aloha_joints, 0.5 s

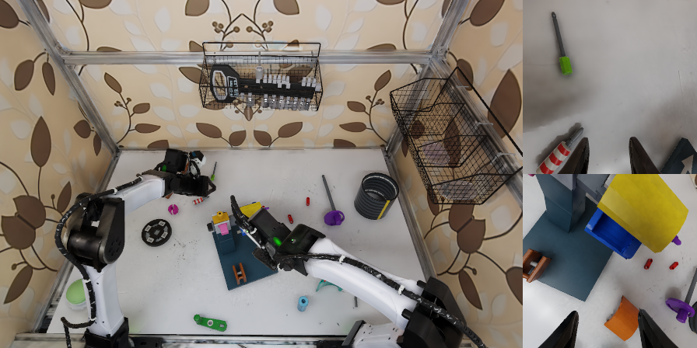R joints 51 78 61 -45 18 -9, 242 -84 165, 51 15 -84, 73 -59 34, 54. L joints -13 119 83 -19 20 -8, 489 131 77, 44 -46 -77, -29 -89 36, 34. Camera -112 -78 901, 63 3 -78, 2 -100 -2
[-0.224, 2.080, 1.455, -0.335, 0.352, -0.134, 0.37, 0.887, 1.361, 1.063, -0.791, 0.309, -0.162, 0.59]

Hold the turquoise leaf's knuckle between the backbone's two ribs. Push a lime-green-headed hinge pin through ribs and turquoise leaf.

[-0.316, 2.191, 1.430, 0.012, -0.115, -0.203, 0.38, 0.933, 1.350, 1.029, -0.986, 0.365, -0.475, 0.43]
